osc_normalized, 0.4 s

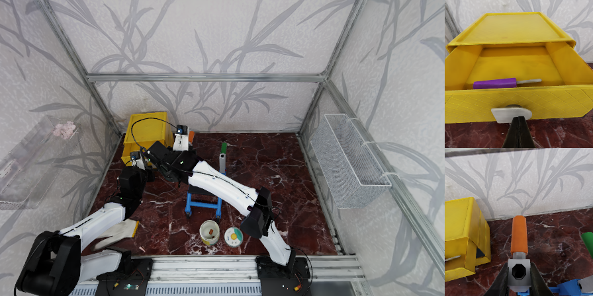R 363 65 325, 90 -10 -42, -13 -99 -4, 22. L 380 272 184, 94 10 -31, 10 -99 -1, 0. Camera -119 -61 903, 63 -1 -77, -1 -100 1

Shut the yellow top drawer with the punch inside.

[-0.004, 0.002, 0.001, -0.002, -0.005, 0.001, 0.74, 0.264, 0.037, -0.013, 0.004, 0.008, 0.014, 1.00]
